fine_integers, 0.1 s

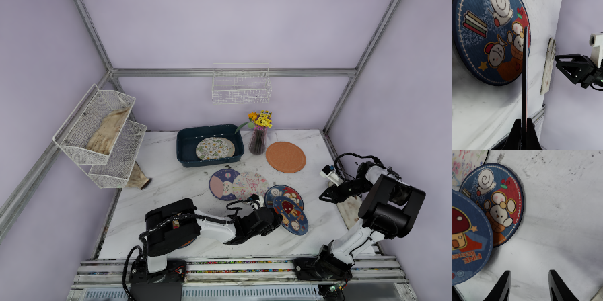R 266 -379 75, 16 50 -85, 53 -77 -35, 39. L 165 -160 98, 39 -77 -50, 16 -48 86, 3. Camera -131 58 877, 64 -1 -77, -2 -100 0
26609,-37893,7546,-25591,-6823,-4027,3905,16507,-15971,9801,20705,4111,3297,253

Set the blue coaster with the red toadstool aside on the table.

26593,-37881,7549,-25593,-6825,-4031,3800,15531,-13975,10364,20581,2820,2852,0
